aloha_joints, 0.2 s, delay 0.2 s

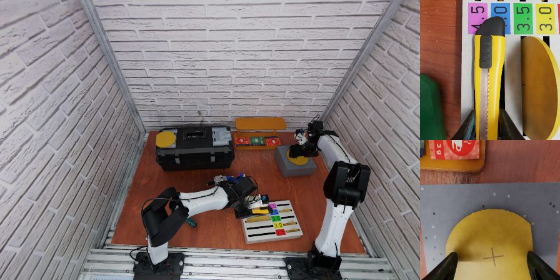R joints -8 125 110 -56 -5 -15, 499 -367 98, 30 4 -95, 12 -99 0, 78. L joints -56 104 68 -29 12 24, 202 -67 72, 5 -47 -88, -99 -12 0, 26. Camera -91 82 894, 65 3 -76, 3 -100 -2
[-0.984, 1.816, 1.195, -0.503, 0.212, 0.426, 0.29, -0.148, 2.188, 1.916, -0.986, -0.089, -0.267, 0.88]

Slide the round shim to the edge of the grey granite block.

[-0.984, 1.816, 1.195, -0.503, 0.212, 0.426, 0.00, -0.157, 2.125, 1.788, -0.945, -0.106, -0.269, 0.88]
